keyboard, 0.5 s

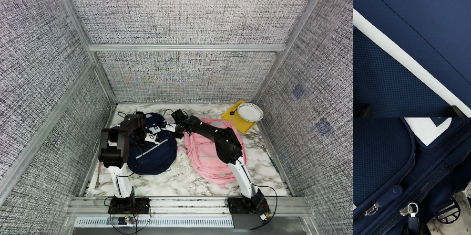R -22 841 554, -42 87 27, 19 -20 96, 11. L -185 840 465, 21 97 -7, -20 -3 -98, 76. Camera 886, 0 77 64, 100 0 0

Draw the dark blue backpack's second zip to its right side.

R> a17 r5 w29 i4 j4 x11
